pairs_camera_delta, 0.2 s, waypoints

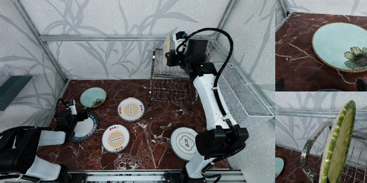R 157 -193 650, -41 -46 79, 91 -19 36, 6. L -395 121 825, -14 -44 89, 99 -12 10, 94. Camera 799, 0 -64 -77

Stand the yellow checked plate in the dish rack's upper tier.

R: position x=-2 y=+9 z=+3 rotation rx=+0.5 ry=+0.0 rz=-0.6 grip=-6 | L: position x=+0 y=+0 z=+0
